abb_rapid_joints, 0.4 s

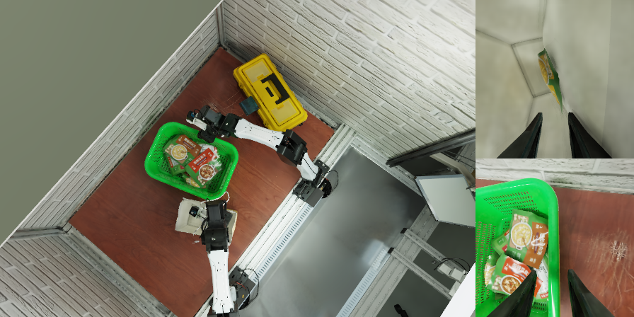R joints 13 119 101 -39 -11 3, 510 -153 123, 47 30 -83, 27 -94 -19, 43. L joints -45 86 84 -73 1 -58, 217 79 199, 17 -19 -97, 20 -96 22, 37. Camera 171 26 1443, 11 -14 -98, -78 -62 0
T_ROB_R: MoveAbsJ [13.5,119.1,100.8,-38.9,-10.7,3.2], vmax, fine, tool0;
T_ROB_R: g_MoveTo 43.3;
T_ROB_L: MoveAbsJ [-45.0,85.8,84.1,-73.1,0.8,-57.6], vmax, fine, tool0;
T_ROB_L: g_MoveTo 36.6;

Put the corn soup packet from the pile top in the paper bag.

T_ROB_R: g_MoveTo 44.4;
T_ROB_L: MoveAbsJ [-45.2,86.0,84.4,-74.1,0.5,-58.4], vmax, fine, tool0;
T_ROB_L: g_MoveTo 39.5;
